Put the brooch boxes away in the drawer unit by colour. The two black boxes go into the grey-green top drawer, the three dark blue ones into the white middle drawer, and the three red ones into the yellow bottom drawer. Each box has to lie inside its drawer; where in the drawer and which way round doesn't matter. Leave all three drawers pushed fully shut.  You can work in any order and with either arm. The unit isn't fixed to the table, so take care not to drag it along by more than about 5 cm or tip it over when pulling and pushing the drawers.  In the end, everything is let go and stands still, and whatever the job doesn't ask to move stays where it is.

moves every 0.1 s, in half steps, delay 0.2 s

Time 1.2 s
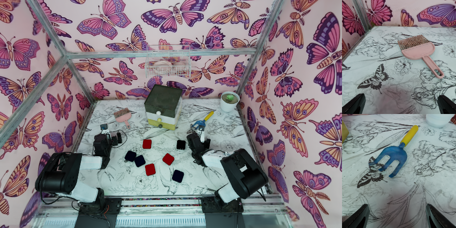C551 R535708370520556581597496478076 L399702377481536591598507518092

R447496492496504498500
R427492492496500498500
R445490496
R449490498496504498500
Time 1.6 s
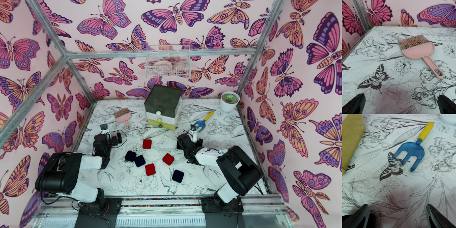C551 R526708369518558580598497481076 L399702377481536591598507518092

R445492496496502498500
R425490495496500498500
R445492494
R447492494496502496500
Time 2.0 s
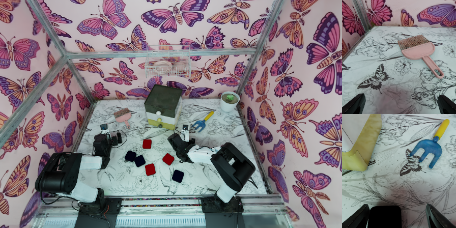C551 R514707368514560579599498484076 L399702377481536591598507518092

R447492494496502496500
R427490494496500496500
R445490494
R447494492498500496500
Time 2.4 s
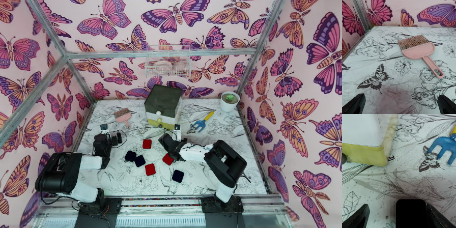C551 R500706368509563577599500488076 L399702377481536591598507518092

R447496492495500494500
R427492492496498496500
R445492494
R447494492498500496500
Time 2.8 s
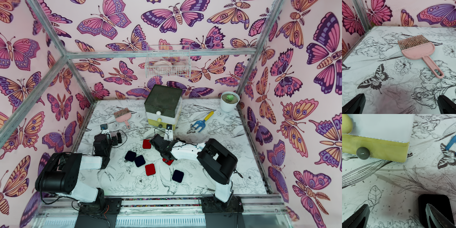C551 R491706367507565576600500491076 L399702377481536591598507518092

R445498490495500494500
R424496491493498495500
R443496490496498496500
R447500490496498496500
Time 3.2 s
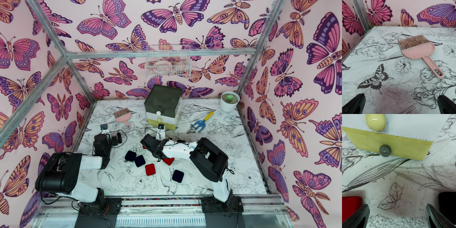C551 R477705366503566575600501494076 L399702377481536591598507518092

R444506488493498495500
R426508490494496497500
R442508489494496497500
R458518487496498496500
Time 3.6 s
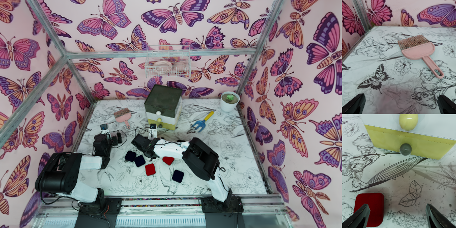C551 R468704366501567574600502496076 L399702377481536591598507518092

R469522492496500496500
R465526494
R465524494498498498500
R473516493
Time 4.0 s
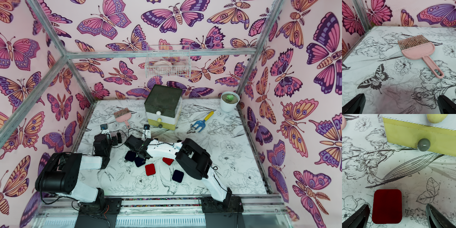C551 R459707365499569572600503498076 L399702377481536591598507518092

R483514496
R488514497
R492518497
R490520497500500498500
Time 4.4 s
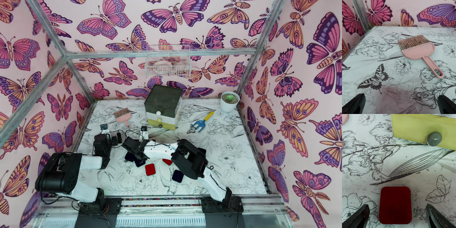C551 R457710364499570572600502499076 L399702377481536591598507518092

R492522497
R492522497
R492516497
R494510497
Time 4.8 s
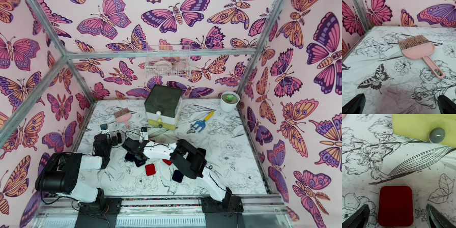C551 R456712364499570571600502499076 L399702377481536591598507518092

R496508496
R495508494
R495508494
R495508494
